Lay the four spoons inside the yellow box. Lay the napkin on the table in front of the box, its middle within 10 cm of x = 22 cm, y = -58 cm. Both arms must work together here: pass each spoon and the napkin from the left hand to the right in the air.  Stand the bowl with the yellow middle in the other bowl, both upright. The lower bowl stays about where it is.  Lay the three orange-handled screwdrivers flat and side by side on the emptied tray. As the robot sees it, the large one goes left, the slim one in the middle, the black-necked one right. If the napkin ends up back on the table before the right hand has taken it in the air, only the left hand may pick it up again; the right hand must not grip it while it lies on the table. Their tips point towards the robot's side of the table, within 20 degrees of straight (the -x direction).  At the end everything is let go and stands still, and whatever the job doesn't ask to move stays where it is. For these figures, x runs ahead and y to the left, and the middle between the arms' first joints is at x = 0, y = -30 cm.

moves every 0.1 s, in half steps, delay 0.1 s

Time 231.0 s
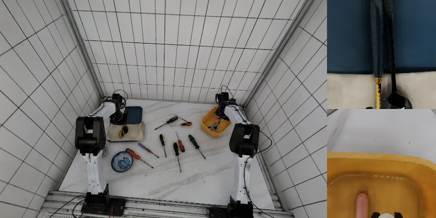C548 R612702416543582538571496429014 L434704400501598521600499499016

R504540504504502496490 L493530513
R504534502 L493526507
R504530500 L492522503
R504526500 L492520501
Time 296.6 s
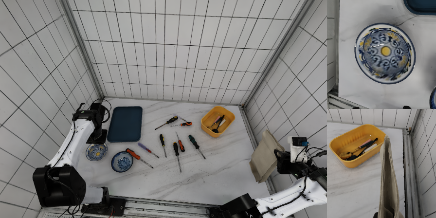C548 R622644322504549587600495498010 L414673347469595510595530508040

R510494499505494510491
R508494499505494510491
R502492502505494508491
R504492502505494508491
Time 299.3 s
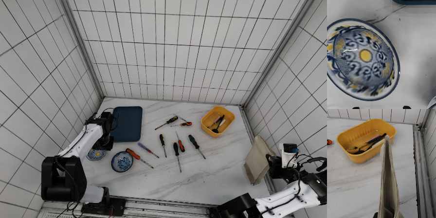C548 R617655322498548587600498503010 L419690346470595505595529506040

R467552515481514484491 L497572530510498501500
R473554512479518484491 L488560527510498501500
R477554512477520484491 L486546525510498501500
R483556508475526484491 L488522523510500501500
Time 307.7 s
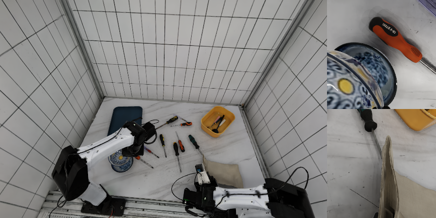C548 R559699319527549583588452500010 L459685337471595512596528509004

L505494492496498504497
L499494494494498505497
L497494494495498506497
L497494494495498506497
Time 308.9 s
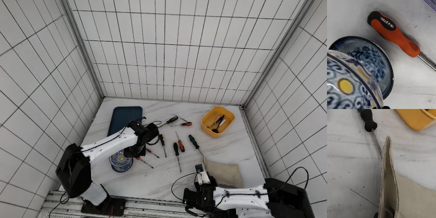C548 R559699319527549583588452500010 L461685336469595509595530510004

hold
L496508500
L494516501
L488536497
L486552497
L488546499
L497538506504502496497
L499532510506502495497
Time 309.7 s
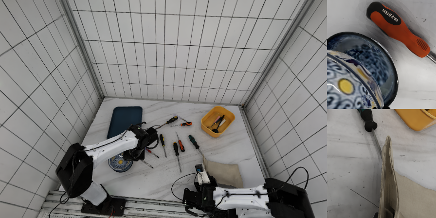C548 R559699319527549583588452500010 L459691334467594508594532509004

L499532508504502496497
L497530506
L495528506
L495522506
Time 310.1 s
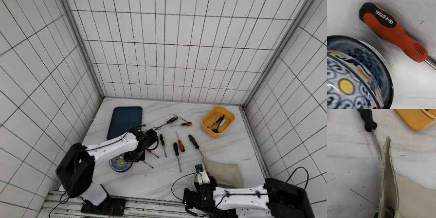C548 R559699319527549583588452500010 L459695334469595509595531509004

L494522505
L495524506
L494528505
L494524503
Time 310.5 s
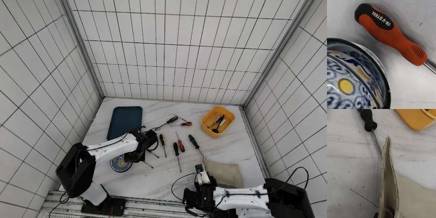C548 R559699319527549583588452500010 L459697334469595510595530509004

L494518503
L494512505
L492512503
L492512503
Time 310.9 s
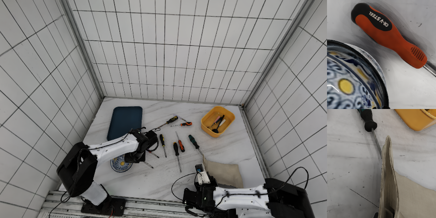C548 R559699319527549583588452500010 L459698334469595510595530509004

L492510501
L496504502
hold
hold
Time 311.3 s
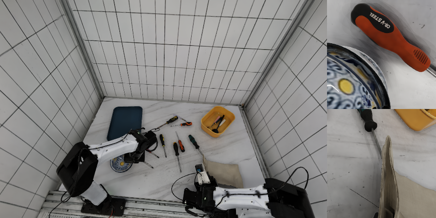C548 R559699319527549583588452500010 L459699335469595510595530508004

hold
R500500500498500500521 L500500498500500500517
R500500500498500500521 L500500498500500500517
R500500500500500500516 L500500498500498500513
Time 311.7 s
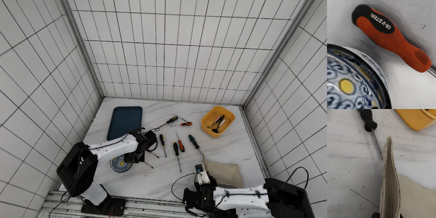C548 R559699319527549583588452500022 L458699335468594510595531508013

L508502497
L510504497
L510504497
R495494490 L514492497
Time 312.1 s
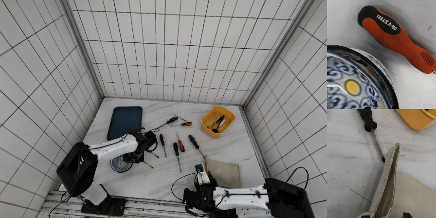C548 R559699319527549583588452500030 L457699335467594510594533508020

R490488483 L516482497
R481470468498502502500 L522460496
R474456456497506508500 L528440496502496496500
R487442463489514517500 L532438499506488499513
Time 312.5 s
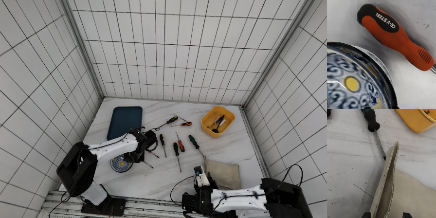C548 R557697315525548584587451503030 L459697335468594510595531510020

R512438475482522522500 L524448496508480503513
R532434493472528527500 L516468501513468509507
R534430501465526531500 L512484505515458513500
R530430503461524532500 L513490513519454514500
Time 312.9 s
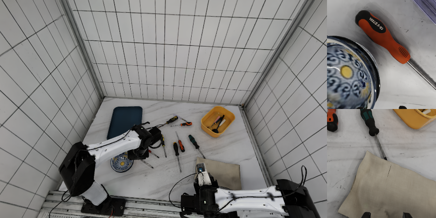C548 R556687313524557578593464497030 L465690336470594512594528520032

R524434502458516530500 L514490519523450514500
R530450501462510523500 L514486521527450514500
R538464501468506521500 L514486521527450516500
R552482501475500516500 L512486519527450516500
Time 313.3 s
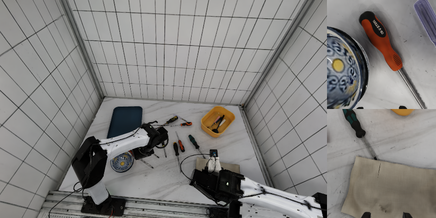C548 R562676316523572565597481487030 L469691339463592512585528545032

R559490505483498514500 L510486519525450516500
R561494511489494513500 L503484514521460516500
R560500515493492511500 L499484510517468515500
R556502519495488510500 L492484503511482513500
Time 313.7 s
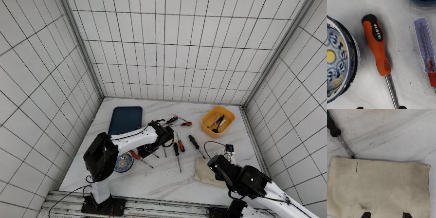C548 R576674316524579557597486478030 L473691342457589513571524566032

R548498526497484512500 L490486499507490513500
R545494534501482514500 L488486497503496512500
R542492541503478514500 L490488497501500512500
R540488547509476513500 L492488499501502512500
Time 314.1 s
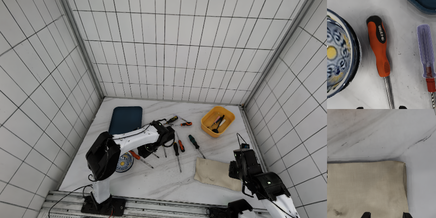C548 R592675316526582551595489470030 L473691342455589513566523572032

R543484551511474513500 L492488499501504510500
R545482554513476513500 L492490499501504508500
R545478556515476511500 L492494499501502506500
R529468556521476506500 L496496498
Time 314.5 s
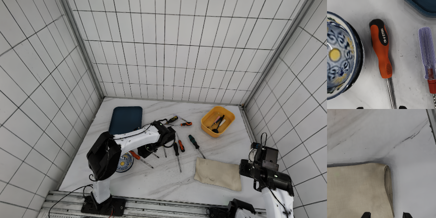C548 R603677317522586545594493467030 L472690342452587514565525571032

R527456558524478502500
R527456554524482500500
R530456550524486500500
R528460544524490498500
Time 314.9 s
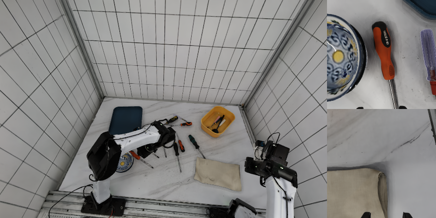C548 R608678320516588545596498471030 L471689342451586514565526571032

R522462542522490498500
R515462539522490498500
R517460539520492496500
R519462536520492496500
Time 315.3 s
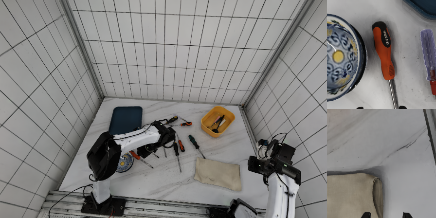C548 R611678322514587546596500471030 L471689342451586514565526571032

R521462536520494496500
R523464536520494498500
R517464537520494496500
R513462535520492496500
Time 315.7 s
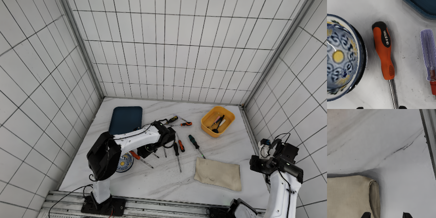C548 R614678322514587546596501470030 L471689342451586514565526571032

R509462533520492494500
R509464531518492496500
R507466532518494496500
R507466530518494496500
